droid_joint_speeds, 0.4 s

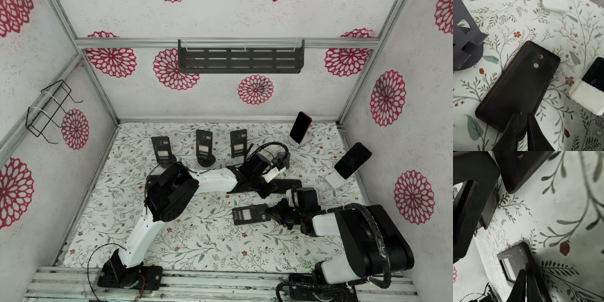R joints 11 86 16 17 -36 55, 249 -154 19, 39 67 -63, -31 -55 -78, 1. L joints -50 133 92 -5 12 1, 346 -174 36, 26 -66 -71, -86 -49 14, 10. Camera -148 -35 867, 63 5 -78, 6 -100 -2

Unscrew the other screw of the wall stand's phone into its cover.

[0.00, 0.00, 0.00, 0.00, 0.00, 0.00, 0.99, 0.00, -0.17, 0.06, -0.40, -0.02, 0.18, 0.89]
